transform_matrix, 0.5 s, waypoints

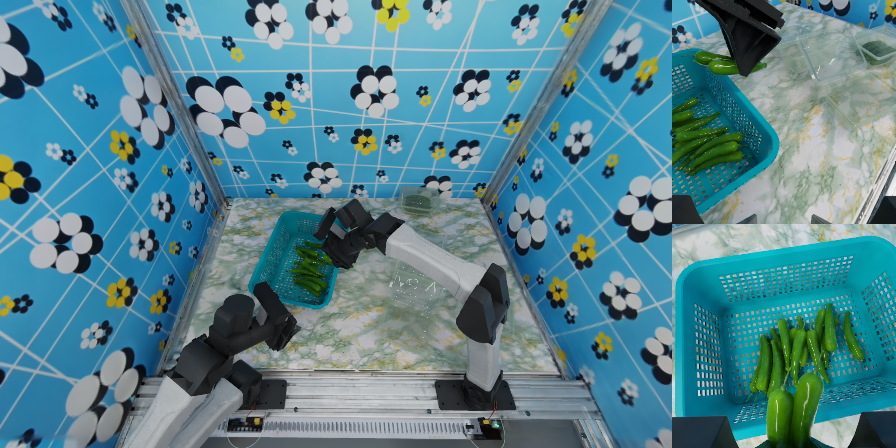R 316 59 176, 24 56 -79, 93 -37 2, 28. L 132 180 175, 55 -66 -51, -77 -64 0, 44. Camera -123 60 875, 64 1 -77, 0 -100 -1
right matrix: 0.282 0.928 0.242 0.316 0.737 -0.371 0.565 0.059 0.614 0.019 -0.789 0.176; gripper: 0.028
left matrix: 0.330 -0.766 0.552 0.132 -0.395 -0.643 -0.656 0.180 0.857 -0.002 -0.515 0.175; gripper: 0.044

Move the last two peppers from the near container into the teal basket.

right matrix: 0.268 0.929 0.255 0.359 0.680 -0.370 0.633 0.132 0.682 0.004 -0.731 0.165; gripper: 0.023
left matrix: 0.330 -0.767 0.550 0.132 -0.396 -0.642 -0.657 0.180 0.857 -0.001 -0.515 0.175
